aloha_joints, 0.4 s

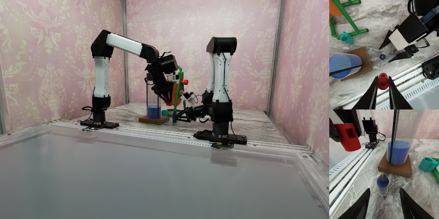R joints 21 94 15 29 -69 -50, 154 -78 45, -15 94 -30, 99 16 0, 60. L joints -86 94 75 -55 -27 -56, 99 -39 140, 46 -22 -86, -44 -90 -1, 21. Camera -796 -343 273, 92 33 -19, 34 -94 0
[-1.498, 1.637, 1.303, -0.951, -0.469, -0.975, 0.23, 0.362, 1.648, 0.263, 0.498, -1.205, -0.875, 0.64]

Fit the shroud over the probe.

[-1.498, 1.637, 1.302, -0.951, -0.469, -0.975, 0.00, 0.235, 1.550, 0.269, 0.192, -1.282, -1.112, 0.64]
